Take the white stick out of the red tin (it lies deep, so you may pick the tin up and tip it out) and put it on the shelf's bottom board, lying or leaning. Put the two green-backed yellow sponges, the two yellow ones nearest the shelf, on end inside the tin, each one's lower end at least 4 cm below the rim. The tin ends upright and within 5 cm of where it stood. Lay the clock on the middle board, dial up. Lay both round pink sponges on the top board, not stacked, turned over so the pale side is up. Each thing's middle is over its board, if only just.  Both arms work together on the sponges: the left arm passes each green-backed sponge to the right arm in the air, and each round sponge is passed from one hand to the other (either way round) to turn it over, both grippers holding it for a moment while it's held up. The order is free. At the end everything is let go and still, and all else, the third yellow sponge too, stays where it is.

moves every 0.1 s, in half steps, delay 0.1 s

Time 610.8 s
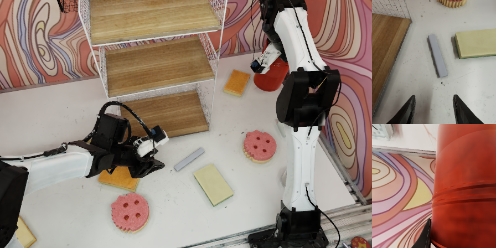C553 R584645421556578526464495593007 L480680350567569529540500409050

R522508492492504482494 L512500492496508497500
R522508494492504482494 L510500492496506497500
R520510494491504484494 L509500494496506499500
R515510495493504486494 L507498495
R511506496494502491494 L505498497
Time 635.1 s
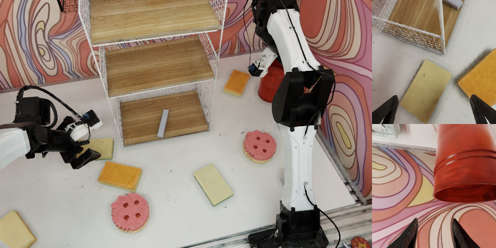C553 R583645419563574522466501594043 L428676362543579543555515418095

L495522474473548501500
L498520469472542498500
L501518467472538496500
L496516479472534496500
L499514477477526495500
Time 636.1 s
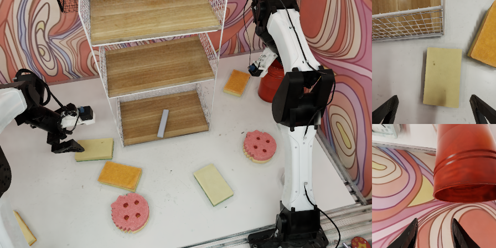C553 R582645419563574522466501594043 L419678369546588515515509402095

L500516469476510497500
L500516471476512497500
L501514474478508495500
L504514470479506494500
L507514465479502494500
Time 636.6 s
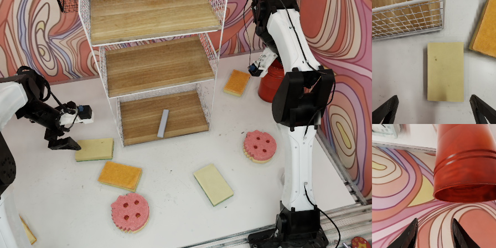C553 R582645419563574522466501594043 L417679371544589510508507401095

L511512468481502494500
L510512471481500494500
L510512471481500492500
L512510474483500492500
L510506480487500493500
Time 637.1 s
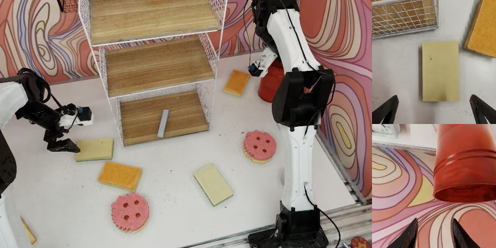C553 R582645419563574522466501594043 L417680369545589505507502400095

L509500488493500494500
L505496495
L504496499
L504498501
L504498503
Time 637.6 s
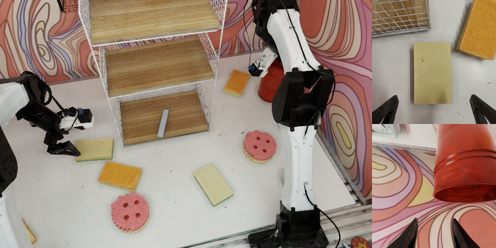C553 R582645419563574522466501594043 L417681366546589501507497400095

hold
hold
hold
hold
R494504482501506506500 L500512502
R487504467501510513500 L500526502
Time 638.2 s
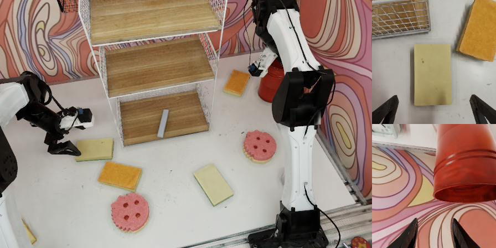C553 R583645419563574522466501594043 L418680366547588501507497400095

R476506440503518523500 L502544502
R467496424508522530500 L502560498
R461488412511528537506 L504568499
R458488409512530539506 L506566501
R464496427511526535500 L505550503
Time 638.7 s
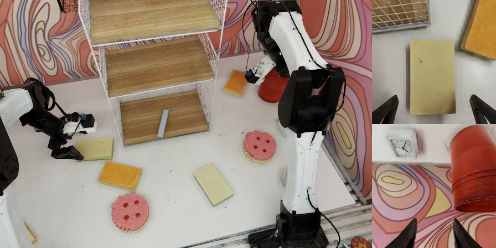C553 R579648407555582515477498597047 L418688366547588501507497400095

R461506424507526536500 L507540504
R459510424507528536500 L509536504
R461508433505524534500 L510532502
R459504432509526535506 L511530498
R458504428509526537506 L509528496
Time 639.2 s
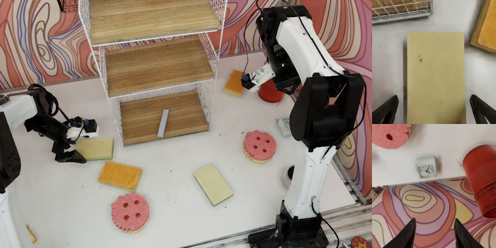C553 R574648392542590509494493600049 L418694367547588502507499400095

R461506434507524534500 L509522496
R457502434509526537500 L509518496
R451504432508528540500 L509516494
R459506444505524534500 L510514492
R452500447504526538500 L510514492496498501460
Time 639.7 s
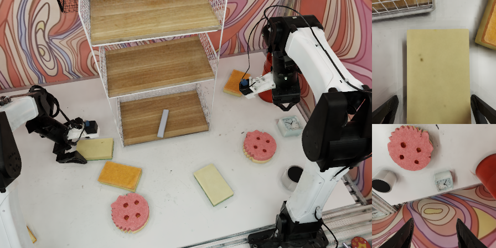C553 R568649378526596507510490599054 L418695368547588503507500400095

R446498448502530541500 L508510491496498501460
R434498443498534547500 L506510491495498503460
R430492444496536550500 L502510490495500503460
R425488447491536551500 L500510490495500503460
R421488447489536553500 L500510490495502505460
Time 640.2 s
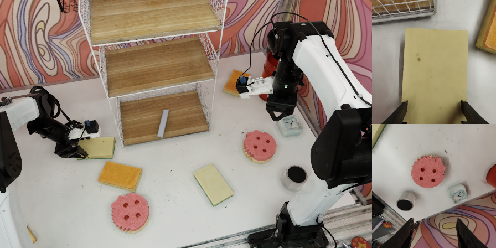C553 R560648369506600506530493595054 L419696368548587504508500400058

R419488446487536552500 L500510490495502505490
R419486446487536552500 L500510490495502505490
R419480450487536552500 L500500490495500505490
R418476452485536552500 L500492490495502505490
R417470456483538554500 L500468490495502505490
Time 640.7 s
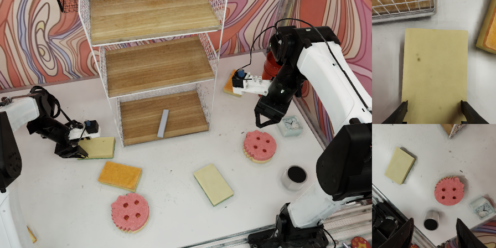C553 R548646361480598503549507587054 L419696368548587504509500400057

R418466460481538553500 L500444490
R422466463479536549500 L498414491497500504490
R425464466480534547500 L494388499
R438470473484528539500 L491384504507498504490
R439468477484528539500 L496376489511496498490
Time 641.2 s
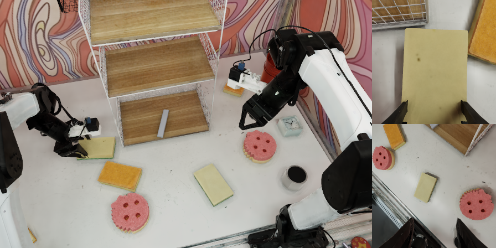C553 R537641355458591501562528573054 L420690366548588498508494400057

R439466479485530540500 L501376474509492494490
R443468482486526536500 L502390470508492493490
R442466484488526536500 L518402455507488485490
R442464486488526538500 L526414442506484479490
R446468487488524536500 L529424441507482477490
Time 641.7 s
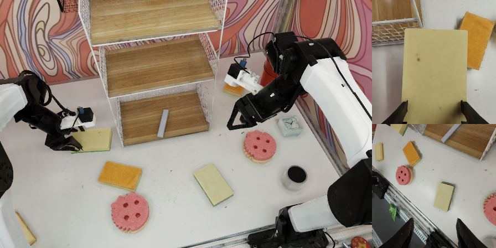C553 R529637351445584501567543561054 L421676362549587502510497401057

R446466487488524536500 L538422455513478476490
R445464488488526538500 L548424465520476474490
R445464490490524537500 L553430470520478474490
R450464494491522535500 L565432483520478474490
R454464496493520533500 L578434496522480474490
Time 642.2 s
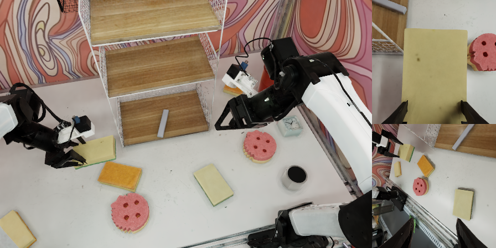C553 R521634347433574505568558545054 L429669347559580507522492403057

R457468499493518531500 L588438498522482474490
R465472501495514525500 L589438504522482474490
R471472504497510522500 L587436512522480474490
R474476505500508520500 L587436514522478474490
R479482502501504516500 L561440521521482480490
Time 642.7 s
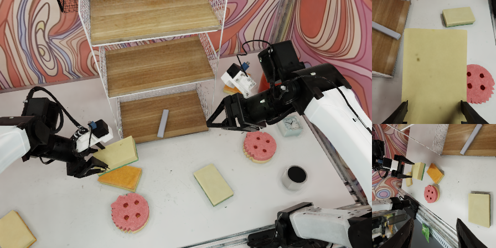C553 R516630345426567510566568534054 L448664340567572516531492405057

R484482501503500515500 L561438521521482478490
R485482503503498513500 L569436523523482476490
R487484503506496511500 L581438515521480476490
R487486501506496511500 L564438518523484480490
R487486501506496511500 L557434528525478479490
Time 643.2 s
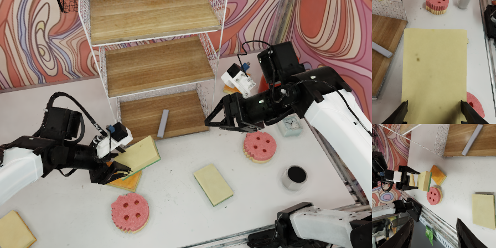C553 R515630345425565511565570531054 L464661337573565521536490407057

R490488500504496509500 L561434529525474479490
R494490501503498507500 L574432526526472475490
R496494499 L560430527525478479490
L556424534526472475490
L562420536527470471490
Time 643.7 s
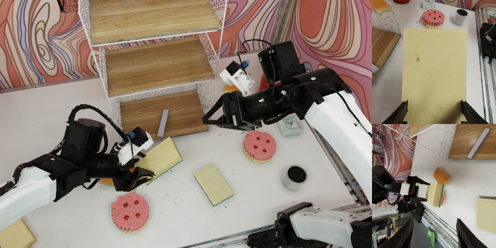C553 R513628345422561511561572533054 L477660334576558528543488410057

L570418529527468469490
L557418530526474473490
L545416538526472473490
L536420540526474473490
L535428536523476476490
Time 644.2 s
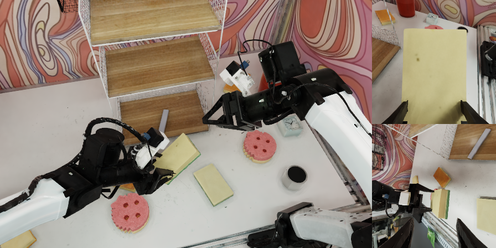C553 R513628345421561511561572534054 L489656333577550538551487415057

L533436529521480478490
L526438530519480479490
L516438532518482481490
L514440530520484482490
L515442528520486484490
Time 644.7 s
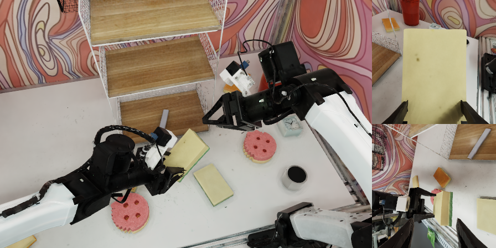C553 R513628345421561511561572534054 L495655333577546544555486418057

L517442524520488484490
L517444524518488483490
L513442525518488483490
L509442526517490485490
L505442526517490485490
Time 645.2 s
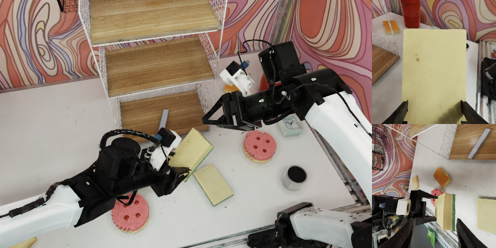C553 R513628345421561511561572534054 L498654333577543547558485420057

L503444525519492488490
L503444523519492488490
L503444523519494488490
L504450519517494489490
L503456515512496490490
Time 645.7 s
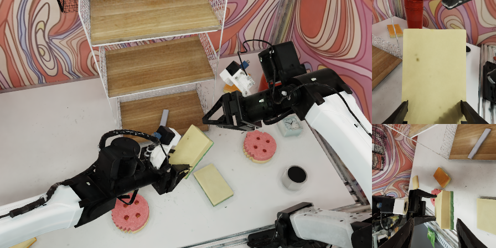C553 R513628345421561511561572533054 L498652335577540550560486421057

L502464511510498492490
L503472507507500495490
L501476504505500495490
L500484502
L498492500
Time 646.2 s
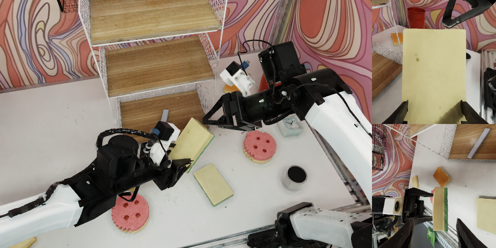C553 R513628345422561511561572533054 L499648336577535553560487421057

hold
L500504498
L500504498
L500504498
L498504500
L498504500
L500504500
L500504498
L500504500
L498504500
R489510506
R476520509
R460530516 L500504498
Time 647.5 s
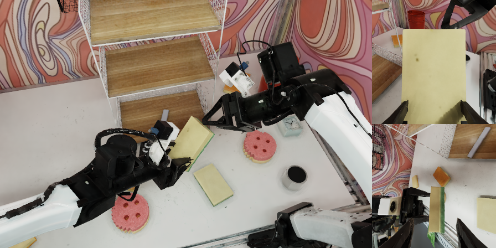C553 R513628345422561511561572533054 L499647336578534553560487421057

R451532527
R450530532506504501500
R452526535507506504500
R460514533509506504500
R469506530509506504500
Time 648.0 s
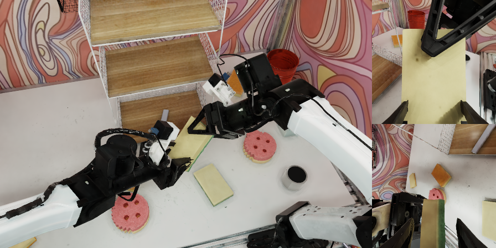C553 R504638345423563507562572532054 L499647336578534553560487421057

R480496526507506504500
R489494522507504504500
R494494517505504503460
R495496515505502503460
R495496513504502503465
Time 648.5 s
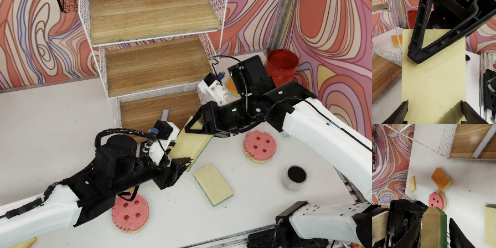C553 R502638347422562510562572533025 L499647336578534553560487421057

R496496511504502503485
R498498512504502501492
R498498512504502501492
R498498512504502501492
R498498510
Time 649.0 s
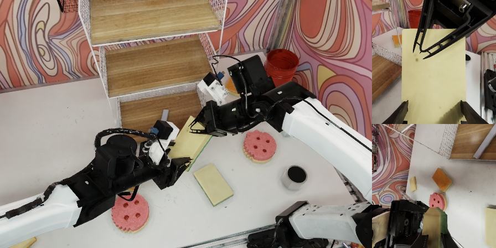C553 R501638347422562509561572533010 L499647337577534554560488421057

R498498508
R499496506 L498502498500500502539
R499496506 L498502498500502502539
R499498504 L490498490500502502531
R501500494 L479490483
